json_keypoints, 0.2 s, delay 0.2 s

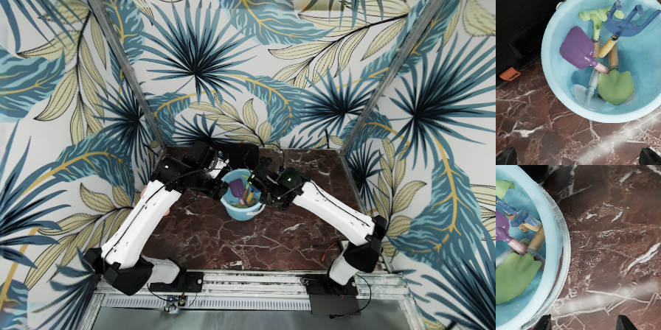R 247 -60 244, 38 -4 -93, -27 -96 -7, 45. L 268 155 308, 42 -24 -88, -55 -83 -4, 88. Camera -97 47 886, 62 -1 -78, 1 -100 3
{"right": {"points": [201.9, -55.8, 355.5, 255.8, -28.8, 246.7, 238.2, -91.7, 242.1]}, "left": {"points": [217.0, 183.1, 412.7, 237.9, 109.9, 305.4, 297.4, 199.4, 309.9]}}

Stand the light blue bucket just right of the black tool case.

{"right": {"points": [241.8, -57.1, 356.0, 279.4, -15.1, 245.2, 253.3, -73.0, 233.3]}, "left": {"points": [218.2, 182.2, 413.0, 239.0, 109.1, 305.4, 298.3, 200.0, 310.0]}}
